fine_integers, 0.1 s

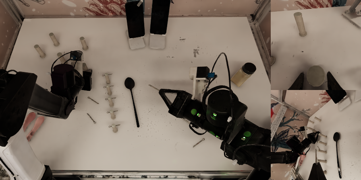R 254 -48 188, 65 70 -31, 21 -55 -81, 3. L 428 240 27, 85 -13 -51, -15 -99 0, 40. Camera 9 30 700, 44 1 -90, 1 -100 -1
25397,-4794,18780,-19767,1868,-8794,292,42844,23966,2700,26579,-2095,15183,4018

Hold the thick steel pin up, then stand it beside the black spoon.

25486,-4797,18977,-19702,1902,-8863,0,42764,23895,2627,26543,-2167,15100,4098
